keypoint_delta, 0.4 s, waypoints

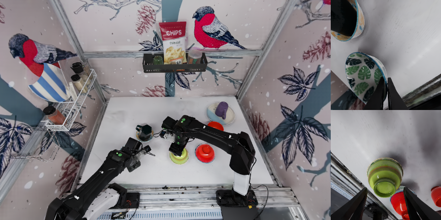R 70 752 350, -2 100 2, 48 -1 88, 72. L -186 799 303, -2 93 36, 54 31 -78, 6. Camera 881, -1 76 65, 100 1 0

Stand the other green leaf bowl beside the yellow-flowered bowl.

R541475534504504507521495507 L561487489507493518519494511
